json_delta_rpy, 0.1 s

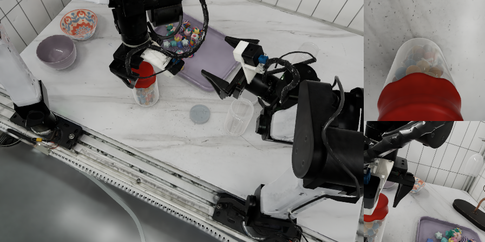R 265 -77 207, 18 98 8, 94 -19 27, 93. L 203 102 135, -3 3 -100, -100 0 3, 93. Camera -134 -173 681, 41 19 -89, 42 -91 0

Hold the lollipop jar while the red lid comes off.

{"right": {"grip": 1.00}, "left": {"grip": 0.88}}
